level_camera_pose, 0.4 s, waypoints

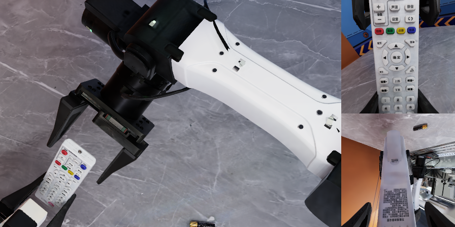R -120 555 127, -61 46 -65, 78 20 -59, 73. L -174 641 95, 58 17 80, 76 25 -60, 49. Camera 768, 0 95 32, 100 0 0
R470639282439546435578520441073 L457660274558517580576525440049

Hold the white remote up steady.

R469637281438548438577523440033 L457660274558516580576526440006
